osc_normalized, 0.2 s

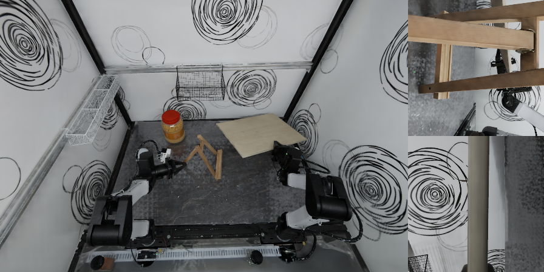R 408 -351 155, 98 -1 -19, -19 10 -98, 8. L 286 146 162, 36 -91 -21, 3 -21 98, 0. Camera -139 53 895, 64 -1 -77, -3 -100 -1

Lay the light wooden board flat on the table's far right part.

[0.160, 0.092, -0.157, -0.067, 0.072, -0.194, 1.00, -0.007, -0.001, 0.015, -0.004, -0.001, -0.003, 1.00]
